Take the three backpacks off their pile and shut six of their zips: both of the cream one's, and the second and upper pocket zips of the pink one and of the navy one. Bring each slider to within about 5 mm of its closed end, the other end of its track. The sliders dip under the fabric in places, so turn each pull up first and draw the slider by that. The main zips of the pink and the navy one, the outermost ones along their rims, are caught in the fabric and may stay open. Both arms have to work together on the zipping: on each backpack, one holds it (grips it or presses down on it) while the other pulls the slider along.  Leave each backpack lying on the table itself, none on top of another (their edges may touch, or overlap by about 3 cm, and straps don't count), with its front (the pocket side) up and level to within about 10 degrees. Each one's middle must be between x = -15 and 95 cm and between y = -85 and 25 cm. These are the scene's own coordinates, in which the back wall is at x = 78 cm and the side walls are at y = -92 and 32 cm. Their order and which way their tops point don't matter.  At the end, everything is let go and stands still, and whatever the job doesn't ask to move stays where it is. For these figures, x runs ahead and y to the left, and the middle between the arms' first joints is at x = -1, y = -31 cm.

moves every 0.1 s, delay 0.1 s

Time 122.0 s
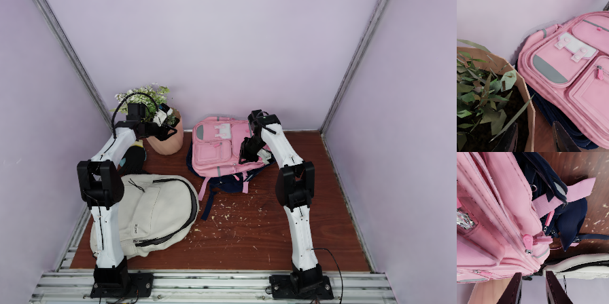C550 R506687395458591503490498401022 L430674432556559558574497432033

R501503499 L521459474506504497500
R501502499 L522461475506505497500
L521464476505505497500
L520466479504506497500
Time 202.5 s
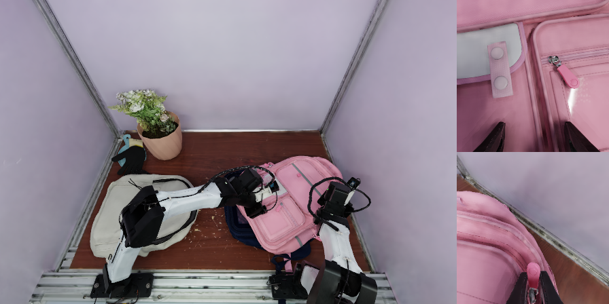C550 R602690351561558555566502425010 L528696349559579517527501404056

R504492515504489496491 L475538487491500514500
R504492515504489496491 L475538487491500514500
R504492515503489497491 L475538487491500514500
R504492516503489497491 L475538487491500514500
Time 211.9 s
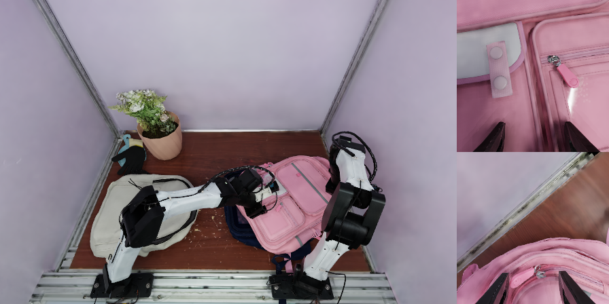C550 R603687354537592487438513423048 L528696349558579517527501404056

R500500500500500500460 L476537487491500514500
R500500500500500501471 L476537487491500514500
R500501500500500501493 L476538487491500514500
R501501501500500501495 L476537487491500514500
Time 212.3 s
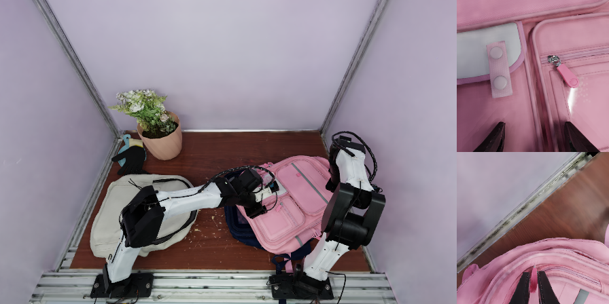C550 R603687353537592486438514423006 L528696349558579517527501404057

R501501501500500501495 L476537487491500514500
R501501501500500501495 L476537487491500514500
L476537487491500514500
L476537487491500514500
L476537487491500514500
L476537487491500514500
L476537487491500514500
R500501502 L476537487491500514500
R499501502 L476537487491500514500
R499501502 L476537487491500514500
R500501502 L476538487491500514500
L476537487491500514500
L476537487491500514500
R499501502 L476537487491500514500
R499501502 L476537487491500514500
R499501502 L476537487491500514500
L476537487491500514500
L476537487491500514500
L476537487491500514500
L476537487491500514500
L476537487491500514500
L476537487491500514500
L476537487491500514500
R504500510500492500495 L476537487491500514500
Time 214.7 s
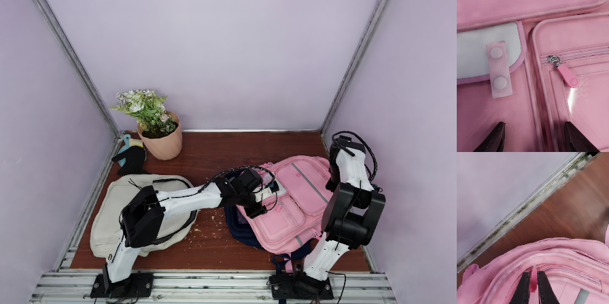C550 R603686353537592486438513423006 L528696349558579517527501404057

R508500518500484499495 L476537487491500514500
R511499526500478499495 L476537487491500514500
R512499531500474498495 L476537487491500514500
R510499533500473498495 L476537487491500514500
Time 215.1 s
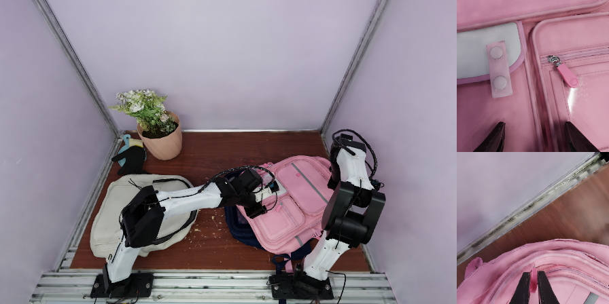C550 R605686357538592490448512415006 L528696349558579517527501404057

R508498534501472498495 L476537487491500514500
R506498535501472498495 L476537487491500514500
R504498536501472498495 L476537487491500514500
R502498536501471497495 L476537487491500514500
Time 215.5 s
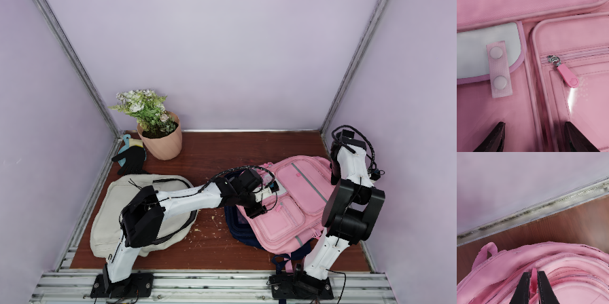C550 R607686365540592499471511405006 L528696349558579517527501404057

R500498536502471497495 L476537487491500514500
R497498537502471497495 L476537487491500514500
R495498537501471497495 L476537487491500514500
R492498536501470497495 L476537487491500514500
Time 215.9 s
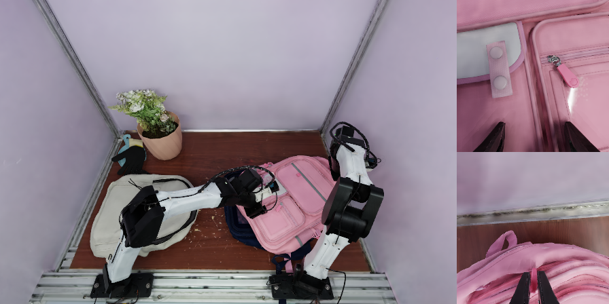C550 R607686374540591509497512401006 L528696349558579517527501404057

R489498535501470497495 L476537487491500514500
R486498534501470497495 L476537487491500514500
R484498533501470497495 L476537487491500514500
R482499532500470497495 L476537487491500514500
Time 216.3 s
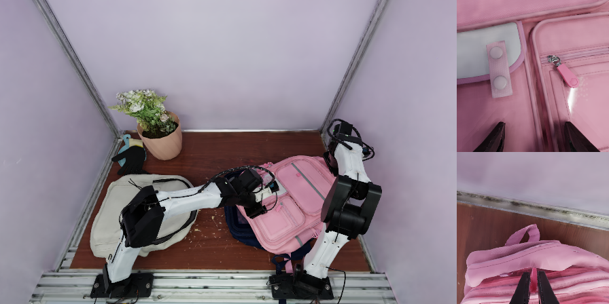C550 R605685382537591519523511403006 L528696349558579517527501404057

R480499531500470497495 L476537487491500514500
R477499530500469497495 L476537487491500514500
R475499528501469498495 L476537487491500514500
R473499526501469498495 L476537487491500514500
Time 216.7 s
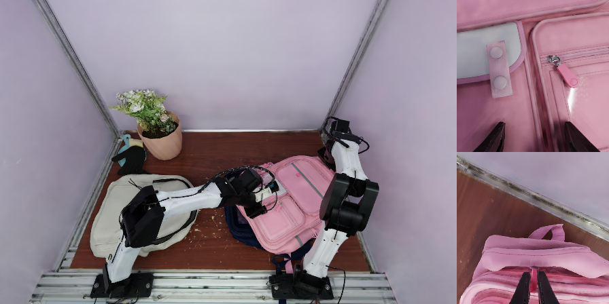C550 R601685389531591528548511413006 L528696349558579517527501404057

R472500525500469498495 L476537487491500514500
R470500523500469497495 L476537487491500514500
R468500521500469497495 L476537487491500514500
R468500518500470498495 L476537487491500514500
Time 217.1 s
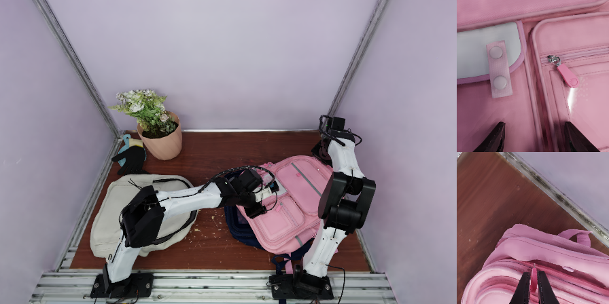C550 R595685395524590536569510429006 L528696349558579517527501404057

R467501516500470498495 L476537487491500513500
R466501513500470498495 L476537487491500513500
R465501511500470498495 L476537487491500513500
R464502509499470498495 L476537487491500514500
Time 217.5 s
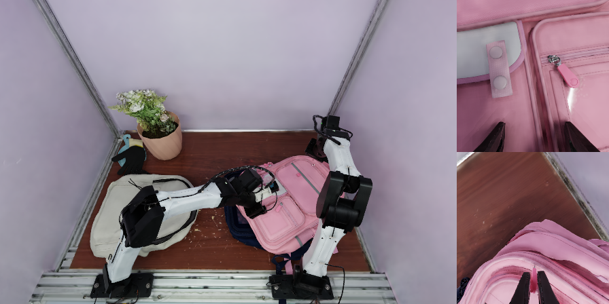C550 R587685399516590541586508449006 L528696349558579517527501404057

R464502507499469498495 L476537487491500513500
R463502504499469499495 L476537487491500513500
R464503502499470499495 L476537487492500513500
R464502499499470500495 L476537487492500514500
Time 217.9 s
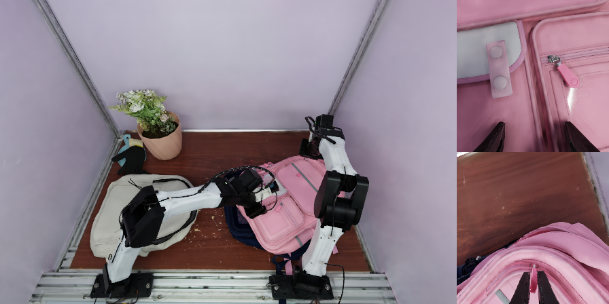C550 R578685401506590543597506475006 L528696349558579517527501404057

R464503497499471500495 L476537487491500514500
R465503494499471500495 L476537487491500513500
R465502492499471499495 L476537487491500513500
R465503489499470499495 L476537487491500514500
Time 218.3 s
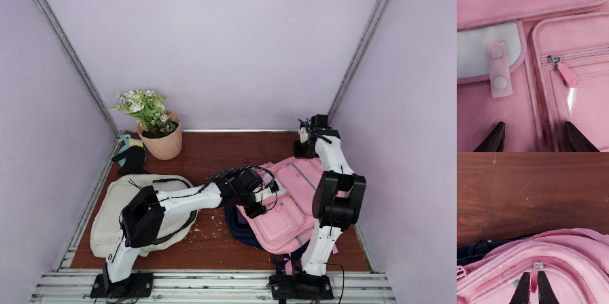C550 R570685401495590543600505501006 L528696349558579517527501404057

R466502487499470499495 L476537487491500514500
R467502484499470499495 L476537487491500514500
R469502483499472499495 L476537487491500514500
R476502485499478499495 L476537487491500514500
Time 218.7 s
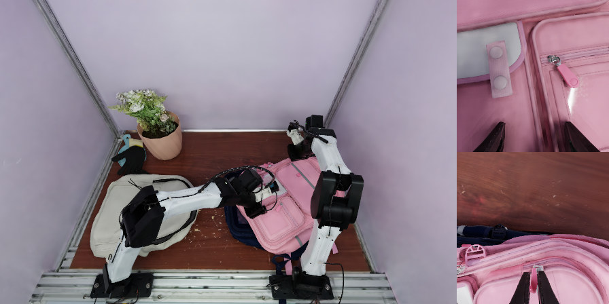C550 R561686399485591539596504528006 L528696349558579517527501404057

R479502485500481500495 L476537487491500514500
R481502485500482500495 L476537487491500514500
R479501485500480500495 L476537487491500514500
R477501483500479500495 L476537487491500514500
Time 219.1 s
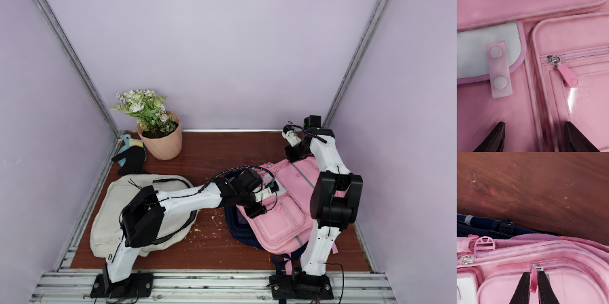C550 R559686398482591537593503538006 L528696349558579517527501404057

R476501482499481501495 L476537487491500514500
R474502481499483502495 L476537487491500514500
R472502479498485503495 L476537487491500514500
R470502478498486503495 L476537487491500513500
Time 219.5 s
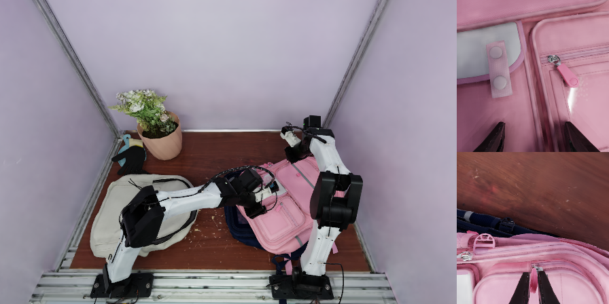C550 R559686398482591538590500543006 L528696349558579517527501404057

R470502477497487503495 L476537487492500513500
R470502478496487504495 L476537487492500513500
R471502478495487505495 L476537487492500513500
R471502478495487506494 L477537488492500513500
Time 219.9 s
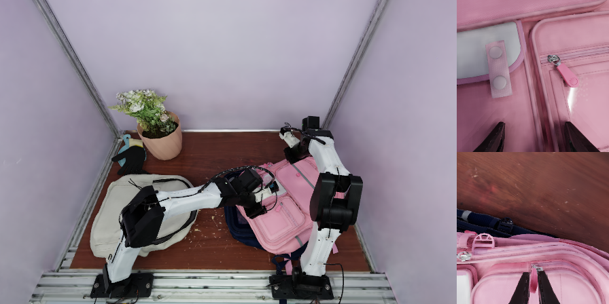C550 R559686397484591539590497544007 L528697349558579517527501404057

R472502478495488506494 L477536488492500513500
R471502478495488506494 L476537488492500513500
R471502478495488506494 L477536488492500513500
R471502478495488506494 L477536488492500513500
R472502478495488506494 L477537488492500513500
R472502478495488506494 L477537488492500513500
R473502478495488506494 L477536488492500513500
R474503478495489506494 L477537489492500513500
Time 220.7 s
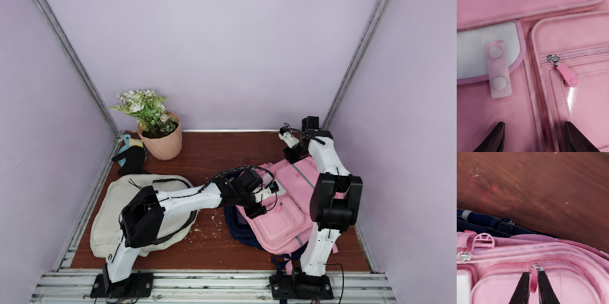C550 R558686397484590540589496545007 L528697348558580517527501404057

R474503478494489506494 L477536489492500513500
R474503478494490506494 L477536489492500513500
R474502478494490507494 L477536488492500513500
R474503478494490507494 L477536488492500513500
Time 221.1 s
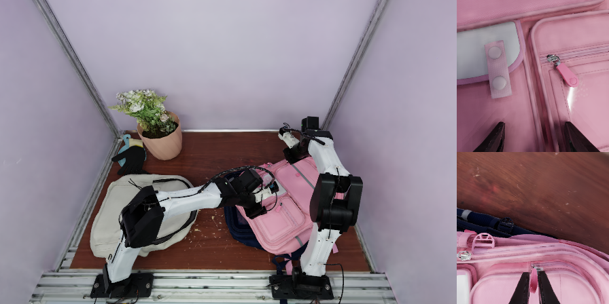C550 R558686397484590540589495546007 L528697348558580517527501404057

R479502482495492506494 L480522491493500511528
R483502485495494505494 L483507493495500508528
R487501489496495504494 L485495496496500506516
R488501489496496504494 L486494500497499505500
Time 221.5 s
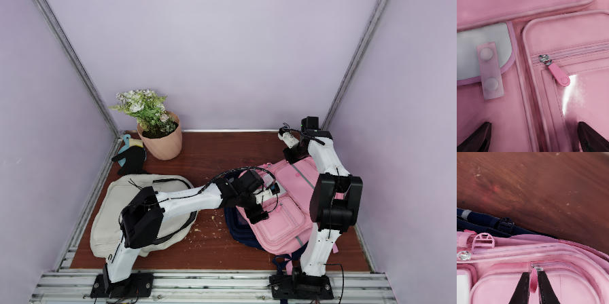C550 R557686397483590540588495547007 L528696346558580515525500403084

R494500493497498503494 L487481496502499502500
R499500496498501501494 L490467493507499498500
R503500499499502500494 L491456490510499496500
R503500499 L489449482515499493500
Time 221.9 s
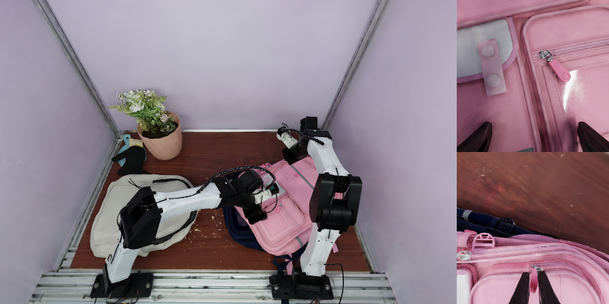C550 R556686397482590539588496548007 L526695345555582516526501403084

R503499499 L492444474519499489500
R502499499 L494448476518499488500
R502499499 L494448478520498485500
R502499499 L490450482521497483500
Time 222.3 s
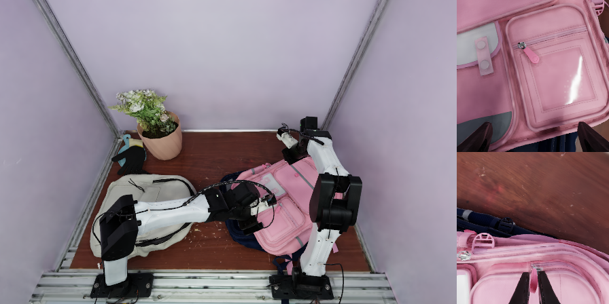C550 R556686397482590539587496548007 L522688335557578525524513404084

R503499499 L487455484519496484500
R503500499 L486452482519496481500
R502499499 L485449483519495479500
R502499499 L481453483518495480500
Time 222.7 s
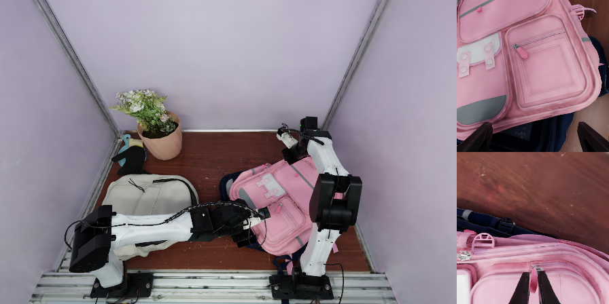C550 R556686397482590539587496548007 L516683326562569536525526407084

R502499499 L490456492525505490500
R502499499 L499461502533515500500
R502499499 L502468508540523510500
R502499499 L500474507543527517500
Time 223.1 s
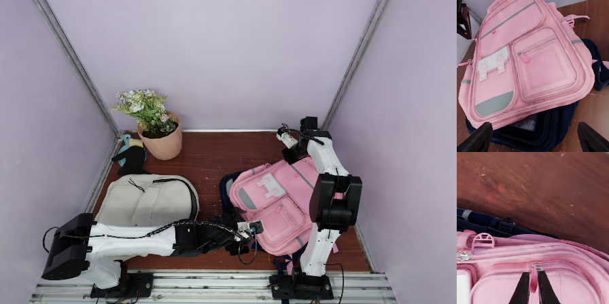C550 R556686397482590539587496548007 L512678322567559545519545413084

R502500499 L500476505545530521500
R502500500 L500476504546531522500
R502500500 L501491503539523514500
R502499500 L502506502531514506500
